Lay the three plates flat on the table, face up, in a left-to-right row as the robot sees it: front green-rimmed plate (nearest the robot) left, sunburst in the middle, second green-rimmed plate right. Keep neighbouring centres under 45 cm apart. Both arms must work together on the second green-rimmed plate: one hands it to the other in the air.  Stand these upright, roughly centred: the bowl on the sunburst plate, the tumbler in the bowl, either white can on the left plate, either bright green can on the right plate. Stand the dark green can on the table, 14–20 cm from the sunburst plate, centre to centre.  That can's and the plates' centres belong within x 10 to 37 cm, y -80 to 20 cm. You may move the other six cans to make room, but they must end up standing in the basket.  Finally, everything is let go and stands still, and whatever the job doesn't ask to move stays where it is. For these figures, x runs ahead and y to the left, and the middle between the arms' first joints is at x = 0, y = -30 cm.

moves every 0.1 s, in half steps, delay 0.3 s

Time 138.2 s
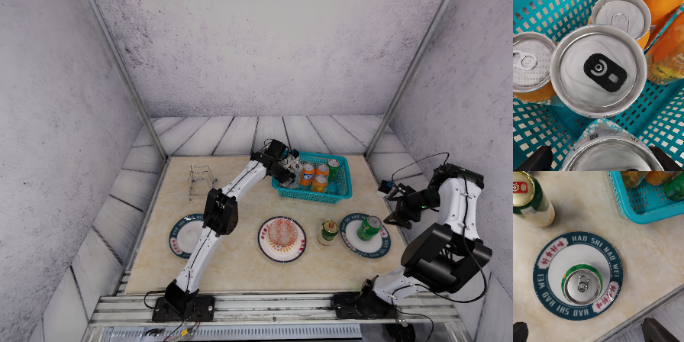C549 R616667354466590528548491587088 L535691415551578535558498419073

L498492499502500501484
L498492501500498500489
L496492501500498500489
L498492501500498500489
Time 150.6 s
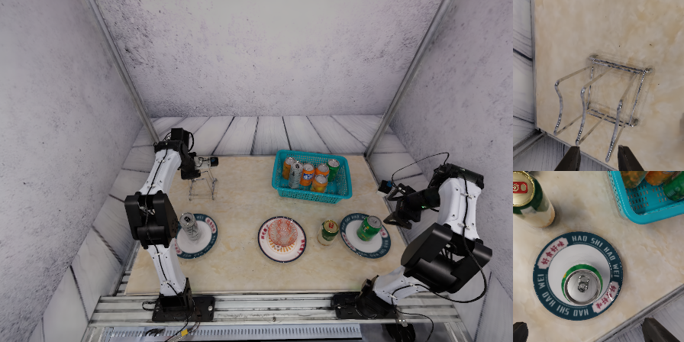C549 R616667354466590528548491587088 L436674408508591542516540410029

L484502531505496522500
L485502531505496522500
L486504529505496520500
L484504523504496518500
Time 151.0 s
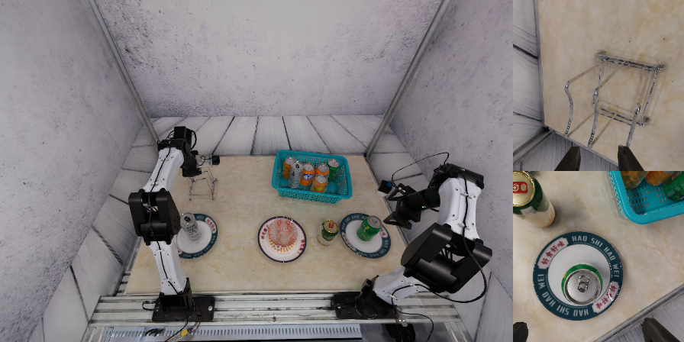C549 R616667354466590528548491587088 L436675411504590543513542410029

L485504517504496516500
L484502514502494515500
L484502512503494513500
L486502513503494513500
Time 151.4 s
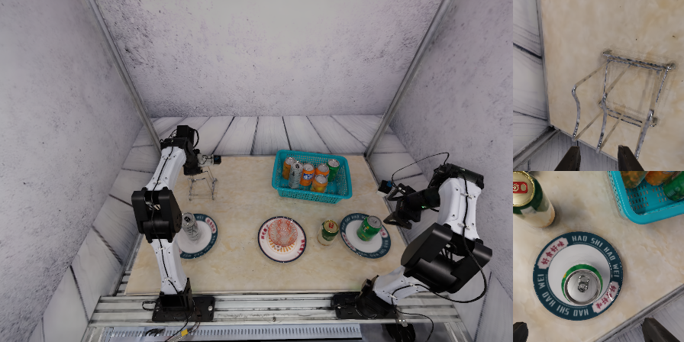C549 R616667354466590528548491587088 L436675413502590544511543410029

L486502513503494513500
L489502511501496511500
L490500508502496509500
L491500504501498504500
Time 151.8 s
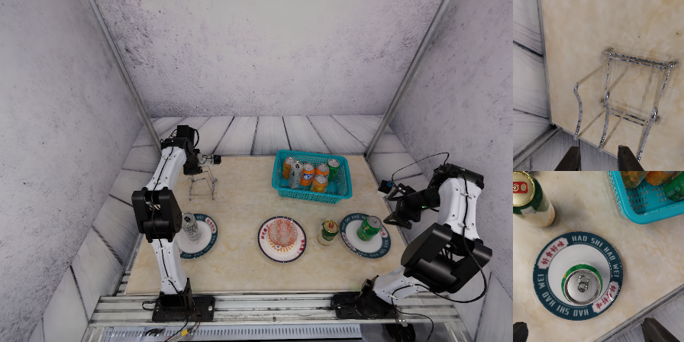C549 R616667354466590528548491587088 L435675414499590544510544411029

L496498501
hold
hold
hold
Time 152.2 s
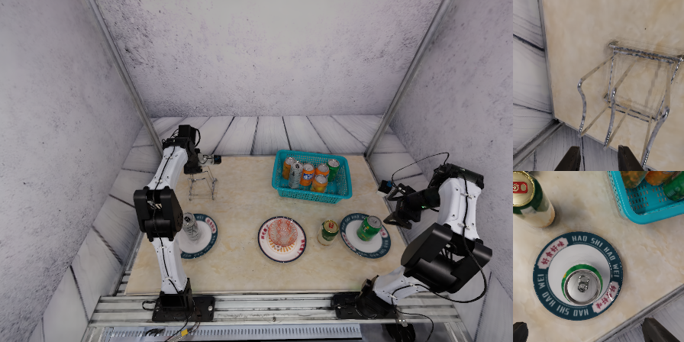C549 R616667354466590528548491587088 L434676415495589545510545411029

L498512499500502500500
L496524501500506500500
L494542500500510500500
L492556498498512499500
L495550497499512498500
L493534502501510496500
